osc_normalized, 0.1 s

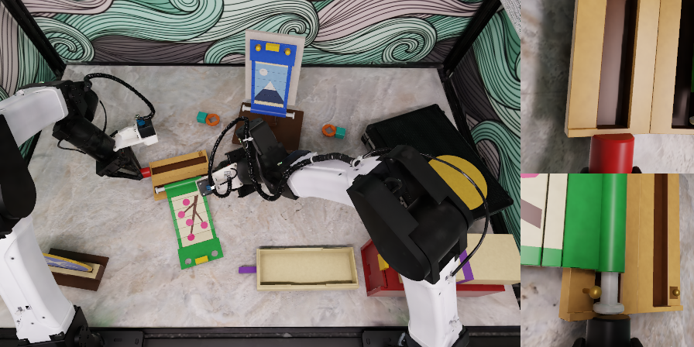R 370 78 31, 29 67 -69, 75 29 59, 24. L 372 274 34, -12 -48 -87, -89 -34 31, 24. Camera 11 -5 708, 47 -1 -88, 0 -100 1

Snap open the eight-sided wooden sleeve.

[-0.011, -0.006, -0.012, 0.009, -0.030, 0.002, 1.00, 0.014, 0.006, -0.008, -0.005, 0.031, 0.002, 1.00]
